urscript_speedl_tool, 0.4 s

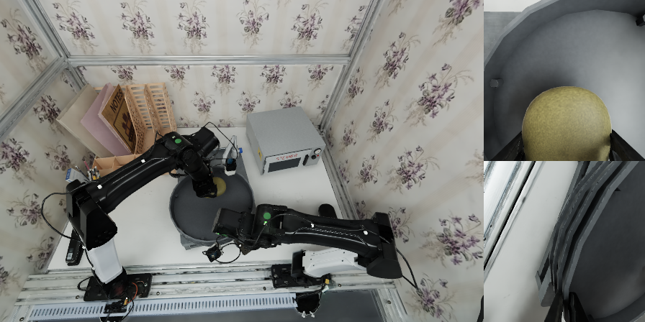R -1 684 255, -24 91 34, -53 -41 74, 5. L -90 655 408, 29 95 8, 26 1 -97, 68. Camera 844, 2 78 62, 100 -2 0

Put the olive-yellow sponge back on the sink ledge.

speedl(in_tool([0.000, 0.000, 0.000, 0.00, 0.00, 0.00]), a=5) # right
rq_move(255) # right
speedl(in_tool([-0.017, -0.095, -0.016, 0.21, 0.02, -0.65]), a=5) # left
rq_move(175) # left
